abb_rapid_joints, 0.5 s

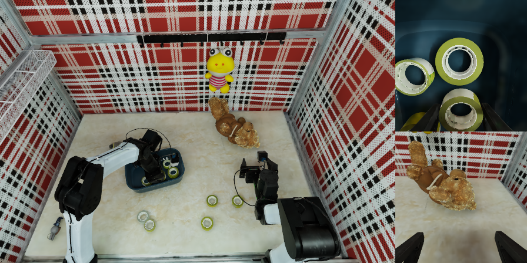R joints 3 89 16 59 5 -2, 383 -299 113, 97 -4 -24, -3 -100 4, 86. L joints -24 119 84 -46 11 49, 375 103 25, 6 -24 -97, -96 -28 1, 49. Camera -101 -70 904, 63 1 -78, -1 -100 -1
T_ROB_R: MoveAbsJ [2.9,89.2,16.4,58.5,4.5,-1.6], vmax, fine, tool0;
T_ROB_R: g_MoveTo 86.4;
T_ROB_L: MoveAbsJ [-24.2,119.3,84.4,-46.1,11.3,48.8], vmax, fine, tool0;
T_ROB_L: g_MoveTo 49.4;

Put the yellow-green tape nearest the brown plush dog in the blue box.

T_ROB_R: MoveAbsJ [-13.3,87.7,28.9,43.7,4.2,-1.7], vmax, fine, tool0;
T_ROB_L: MoveAbsJ [-25.4,107.8,81.9,-46.1,10.0,42.8], vmax, fine, tool0;
T_ROB_L: g_MoveTo 64.2;
